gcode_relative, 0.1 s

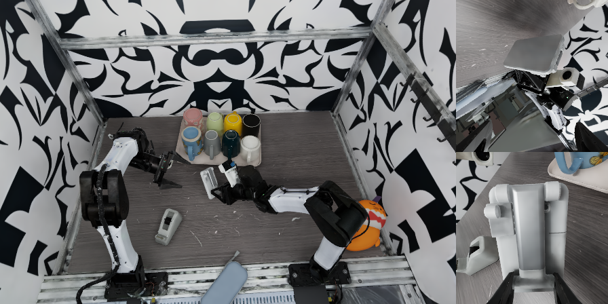R 294 28 84, 35 78 -53, 62 -61 -49, 40. L 316 144 176, -18 -90 -41, 67 -41 62, 86. Camera -161 16 983, 57 -3 -82, -6 -100 0

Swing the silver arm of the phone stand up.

T1 G91 G1 X-2.0 Y-1.4 Z-2.4 A-2.0 B2.8 C-1.7 S29.9
T2 G91 G1 X-1.1 Y1.0 Z-4.0 A0.1 B-3.4 C-1.3 S66.7
